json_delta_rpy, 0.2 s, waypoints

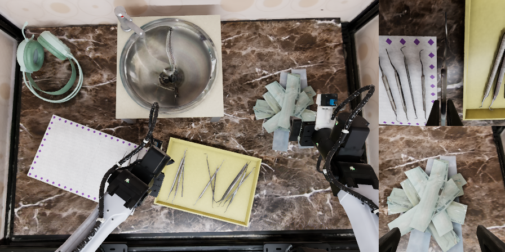R 401 -332 115, 63 0 -78, 1 -100 1, 94. L 240 139 60, 7 1 -100, -33 -94 -3, 8. Camera 282 2 885, 13 1 -99, -1 -100 -2

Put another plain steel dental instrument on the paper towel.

{"right": {"position": {"x": -0.1, "y": 0.3, "z": 0.0}, "rotation": {"roll": 0.1, "pitch": 0.0, "yaw": 0.0}}, "left": {"position": {"x": 4.4, "y": 35.7, "z": 5.9}, "rotation": {"roll": -1.9, "pitch": -1.0, "yaw": -1.6}, "grip": 0.00}}
